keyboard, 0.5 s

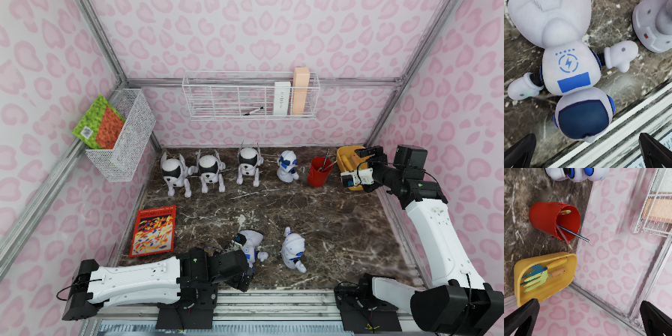R 368 591 475, -20 55 81, -25 -83 50, 96. L -58 795 186, 37 90 25, 86 -23 -46, 97. Camera 884, -1 79 62, 100 1 0

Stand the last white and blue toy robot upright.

L> d7 f23 w5 j1
